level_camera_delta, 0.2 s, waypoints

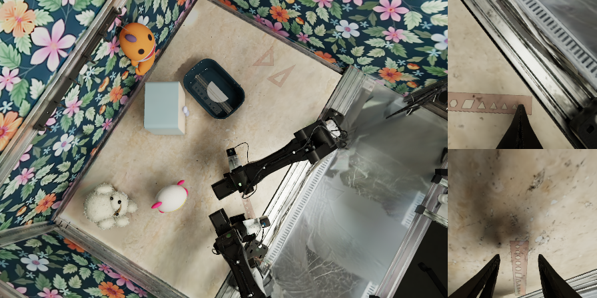R 56 1058 -9, 1 100 0, 95 -1 31, 58. L 105 1061 -173, 53 82 21, 36 1 -93, 0. Camera 1088, 0 99 10, 100 0 0

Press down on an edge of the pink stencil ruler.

R502516500500498500499 L502513497498498499500
